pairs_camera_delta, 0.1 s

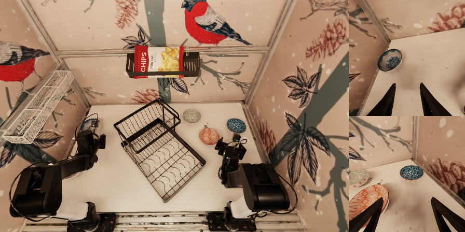R 301 138 881, 34 -53 78, 93 30 -20, 93. L -420 108 917, -19 -34 92, 97 8 23, 46. Camera 882, -2 -64 -77

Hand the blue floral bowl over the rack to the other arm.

R: position x=+0 y=+0 z=+0 | L: position x=-6 y=-1 z=+15 rotation rx=-13.8 ry=+0.8 rz=+7.6 grip=-7
